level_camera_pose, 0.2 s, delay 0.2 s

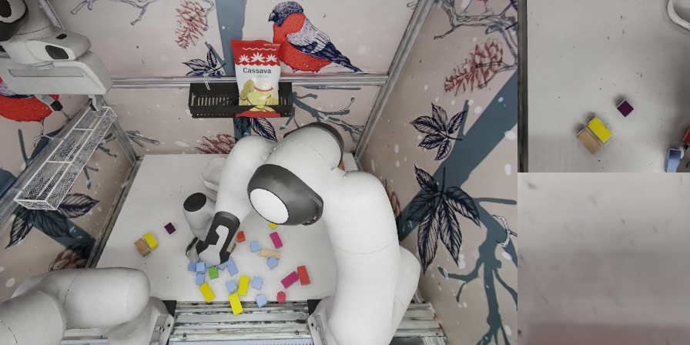R -190 858 378, 0 100 1, 48 0 88, 70. L -414 302 456, 0 100 -3, 100 0 -1, 78. Camera 881, 0 76 65, 100 0 0
R453714344500600501548500588070 L396576364500600497600500499078

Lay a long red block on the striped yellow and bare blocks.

R452716345500600501548500588072
